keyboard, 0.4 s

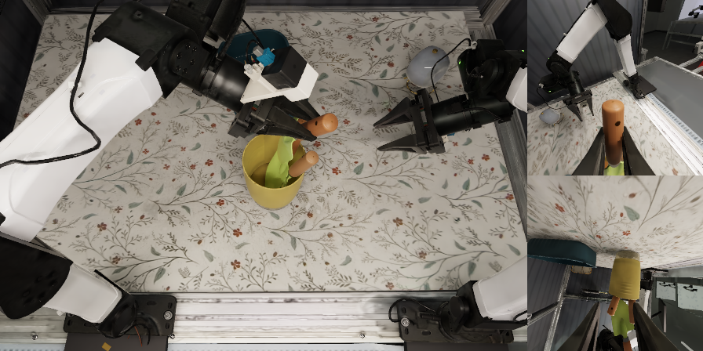R 216 586 309, -81 59 -1, 11 12 -99, 43. L 56 410 231, 88 35 -33, -40 14 -91, 22. Camera 726, -1 93 37, 100 1 0

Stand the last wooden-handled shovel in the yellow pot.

L> a9 f26 w2 k1 q2 l1 x10
